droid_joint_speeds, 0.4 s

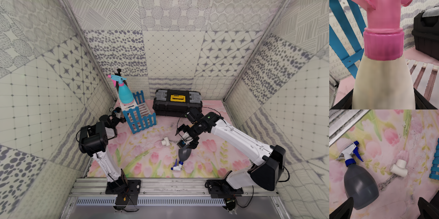R joints 38 90 81 -67 -24 -95, 217 -49 183, -8 47 -88, 72 64 28, 93. L joints 23 119 51 61 44 21, 496 389 121, 93 -37 -8, -37 -89 -27, 69. Camera -46 61 801, 64 0 -77, 0 -100 0

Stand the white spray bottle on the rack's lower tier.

[0.33, 0.08, -0.05, -0.13, 0.51, -0.18, 0.00, -0.11, 0.23, 0.21, 0.08, 0.05, -0.49, 0.32]
